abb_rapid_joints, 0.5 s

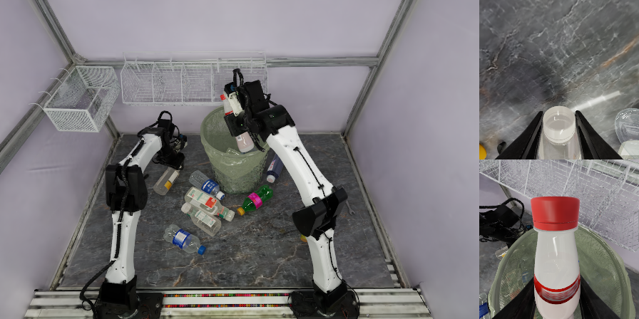R joints 30 122 143 -60 2 -5, 483 -30 338, 70 36 -62, 51 -86 8, 52. L joints -7 143 129 -64 4 18, 526 231 34, 18 -10 -98, -42 -91 2, 42. Camera -121 -40 885, 62 0 -78, -1 -100 0
T_ROB_R: MoveAbsJ [29.7,121.8,143.5,-60.1,2.3,-4.9], vmax, fine, tool0;
T_ROB_R: g_MoveTo 52.4;
T_ROB_L: MoveAbsJ [-6.7,143.4,128.8,-64.1,4.0,17.7], vmax, fine, tool0;
T_ROB_L: g_MoveTo 42.1;

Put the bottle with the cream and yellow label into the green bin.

T_ROB_R: MoveAbsJ [29.5,123.8,143.1,-59.9,2.1,-1.3], vmax, fine, tool0;
T_ROB_R: g_MoveTo 47.2;
T_ROB_L: MoveAbsJ [-7.3,142.8,130.3,-66.4,4.0,17.9], vmax, fine, tool0;
T_ROB_L: g_MoveTo 36.1;
